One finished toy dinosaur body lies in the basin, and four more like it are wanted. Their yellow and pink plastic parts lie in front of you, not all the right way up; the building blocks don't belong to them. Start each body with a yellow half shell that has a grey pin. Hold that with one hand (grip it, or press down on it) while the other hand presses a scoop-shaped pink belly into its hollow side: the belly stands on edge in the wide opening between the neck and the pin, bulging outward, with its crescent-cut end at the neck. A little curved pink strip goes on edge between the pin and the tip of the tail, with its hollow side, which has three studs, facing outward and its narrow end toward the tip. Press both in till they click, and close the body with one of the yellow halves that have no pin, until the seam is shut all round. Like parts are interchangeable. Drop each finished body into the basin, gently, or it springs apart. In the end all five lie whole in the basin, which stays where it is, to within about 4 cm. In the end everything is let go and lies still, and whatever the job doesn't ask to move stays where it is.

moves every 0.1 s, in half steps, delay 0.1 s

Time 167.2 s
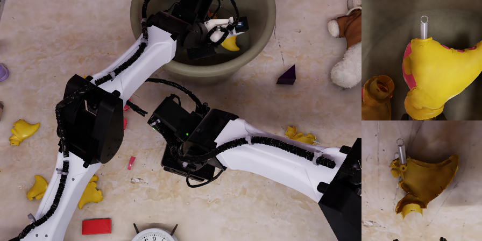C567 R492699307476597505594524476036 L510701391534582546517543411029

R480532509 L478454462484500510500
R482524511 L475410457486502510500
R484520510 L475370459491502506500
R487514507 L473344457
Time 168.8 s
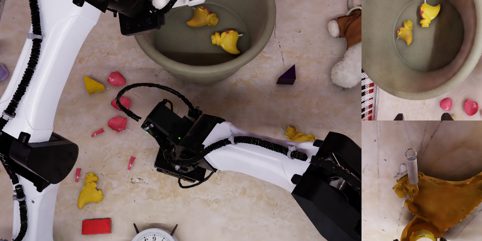C567 R488705309475597506593526475036 L482639361526589538509536407034

L419526399468512520500
L429528405473512515500
L440532416478514512500
L440548418478514512500
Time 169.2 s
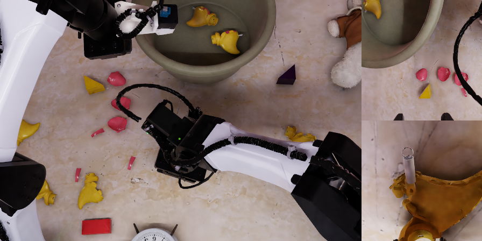C567 R488706309475597506593526475036 L468641346517595524504524403034

L442554424482514511500
L442560426484514510500
L441564428486512510500
L440572433486512510500
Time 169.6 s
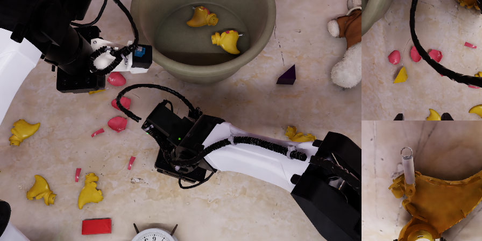C567 R488706309475597506593526475036 L456648332511598515500515401034

L439580437486512512500
L440590441488512511500
L441598445489512513500
L445608452490512511500
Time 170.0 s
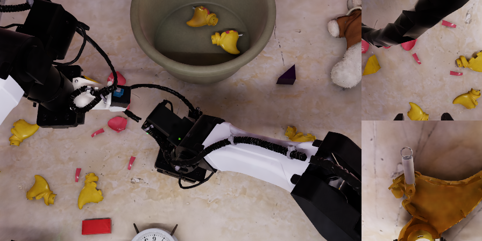C567 R488706309475597506593526475036 L446660321506599508498508400034

L451612461492512510500
L457622470494512510500
L465628476496510507500
L472630470493508506500
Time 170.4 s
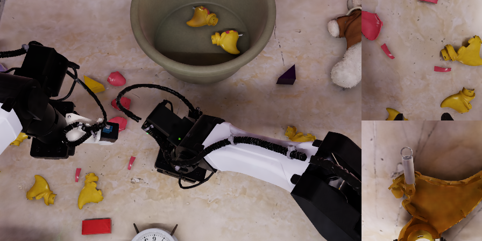C567 R488706309475597506593526475036 L437679313502600503495503400034

L479630464489508505500
L487594472488508503500
L494564483490506502500
L498536492492506502500
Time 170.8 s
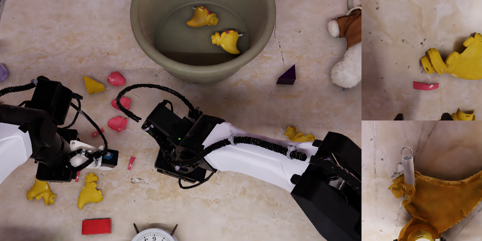C567 R488706309475597506593526475036 L434696307500600499494499400034

L499526488492504502500
L497522480488504501500
L497520478486504501500
L496520474484504502500
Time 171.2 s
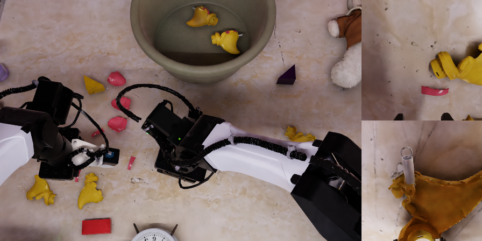C567 R488706309475597506593526475036 L434697309500600502494502400034

L496520474484506502500
L496516476486504501500
L497510480490502502500
L499504486494502501500
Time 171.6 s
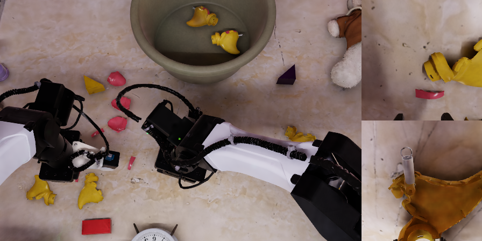C567 R488706309475597506593526475036 L433699308499600499492498400034

L499502490
L500500494
hold
hold
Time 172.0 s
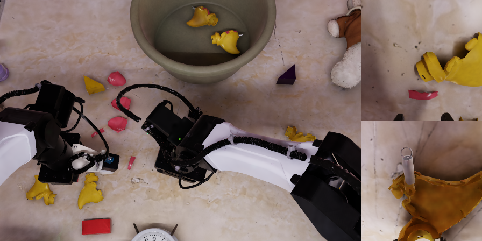C567 R488706309475597506593526475036 L433700306499600496492496400034

hold
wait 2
R500500498500500498495 L502514500500494500510
R500500498500500500495 L504528499500488500510
R500500500500500500490 L502536500500490500506
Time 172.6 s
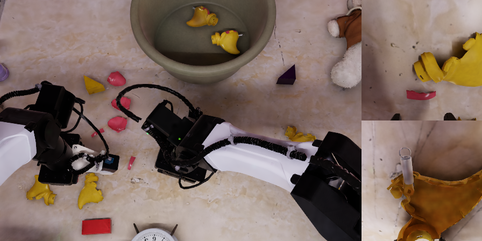C567 R489706309475597506593525475033 L433701305499600495492495400041

R498498500500500500490 L504536507504492499500
R498498500500500500490 L504528516508494498500
R498498500500500500490 L505526519508496498500
R498498500500500500490 L504518517508496498500
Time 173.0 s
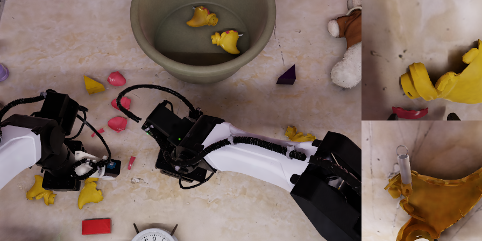C567 R489706308476597506594525475022 L433706303498600493495493400044

R498498500500500500495 L504514517508496498500
R498498500500500500495 L504508516508496498500
R498498500500500502495 L503508514506498499500
R498498500500500502505 L502506510
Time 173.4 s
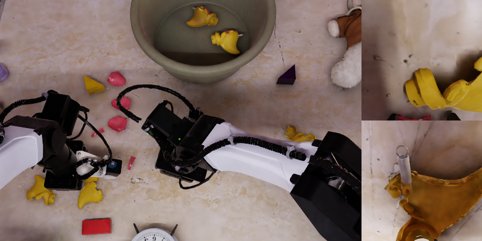C567 R489706308476597506594525475021 L433707304499600494496494400044

R498498500 L502506510
L502506508
L504506507
L503506505
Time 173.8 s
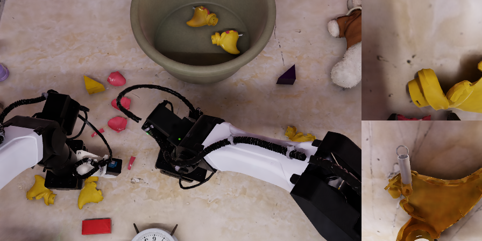C567 R489706308476597506594525475021 L433708305499600495496495400044

L501506504
L500506502
L502506501
L502506501
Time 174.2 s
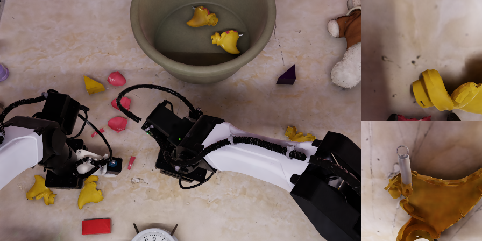C567 R489706308476597506594525475021 L433708306499600496496496400044

L502506500
L502506500
R503488505500516498500 L501506498498498500495
R510480508500530494500 L501506498498500500495
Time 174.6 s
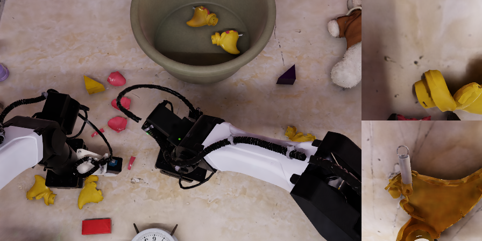C567 R489706308475597506593525474021 L433708306499600497496497400043

R505470511503554495500 L501504496498500500490
R498458515503572497500 L500504494498500500490
R482454517505584503500 L499504490496500501490
R470452522506588507500 L499504488494500500493
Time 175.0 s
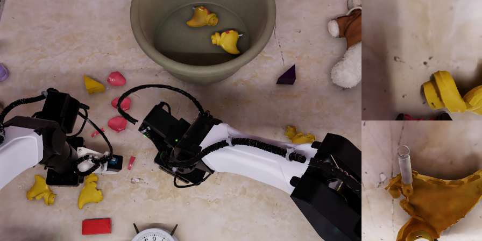C567 R489704309480597511585523453021 L433708308499600499497499400030

R474476519506578507500 L500504484492500500500
R481504513503566503500 L500504484492500500500
R497530505499544496500 L500504484492500500500
R503538503499526494500 L498504484492500500500
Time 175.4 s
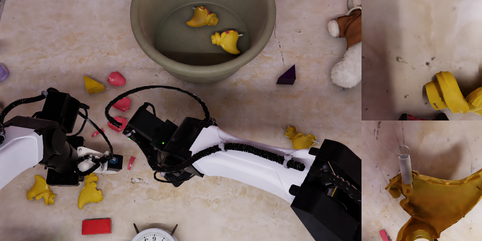C567 R485701311481596519563527427021 L433708308499600499497499400027

R503526505501514496500 L498504484492500500500
R501516504503508497500 L500504484492500500500
R503512503503504497500 L498504484492500500500
R506514500 L498504484492500500500
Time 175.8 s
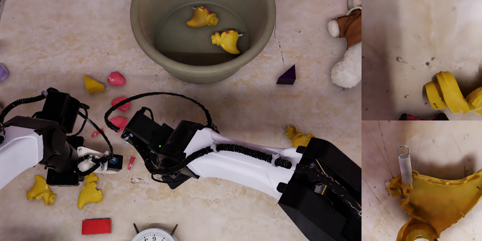C567 R485704311483597520557526422021 L433708308499600499497499400027

R508514498500502494500 L498504484492500500500
R508512498500502494500 L500504484492500500500
R506512499500500494500 L500504484492500500500
R506512499500500494500 L500504484492500500500
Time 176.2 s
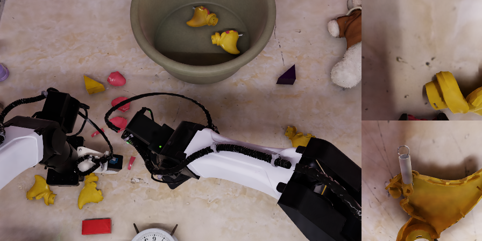C567 R485704311483596520556526422021 L433708308499600499497499400027

R506510499 L498504484492500500500
R504504499 L498504484492500500500
L500504484492500500500
L500504484492500500500
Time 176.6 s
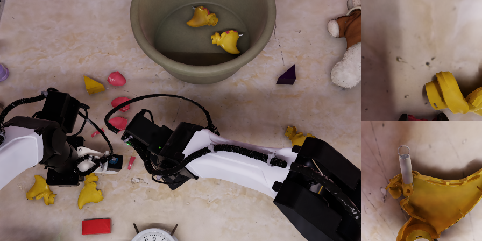C567 R485706311485597521556525422021 L433708308499600499497499400027

L498504484492500500500
L500504484492500500500
L500504484492500500500
L498504484492500500500
L498504484492500500500
L498504484492500500500
L498482476490500501500
L497460470486500501500
L497446470486500501500
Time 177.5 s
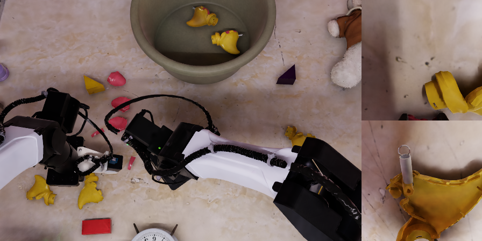C567 R485706311486597521557525421021 L433708307499600498497498400026

L500436484492500500500
L505430513506500499500
L507430529514500497500
L506454525514500497500
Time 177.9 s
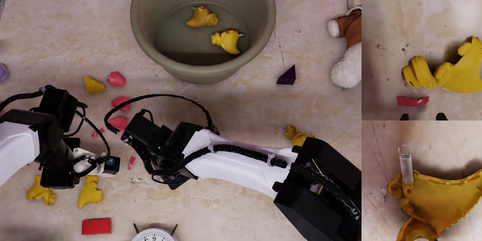C567 R485706311486597521557525422021 L433702304498600492497492400025

L504476517510500498500
L502492508505500497500
L501500504
L501498504
